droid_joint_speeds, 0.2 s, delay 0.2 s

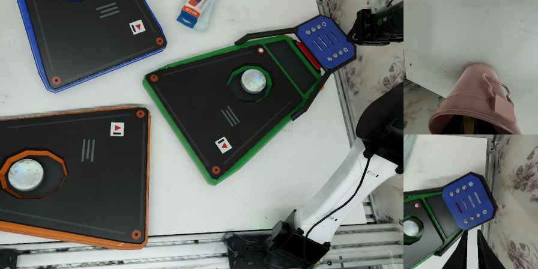R joints -27 125 123 -71 -10 -29, 448 -504 164, 36 2 -93, 6 -100 0, 18. L joints 11 146 144 -77 0 76, 522 407 85, 21 3 -98, -89 -42 -20, 12. Camera -11 -5 735, 35 -20 -92, -7 -98 19

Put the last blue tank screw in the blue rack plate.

[0.00, 0.01, 0.01, -0.01, -0.01, 0.00, 0.81, -0.01, 0.04, 0.06, -0.04, -0.02, -0.01, 0.72]
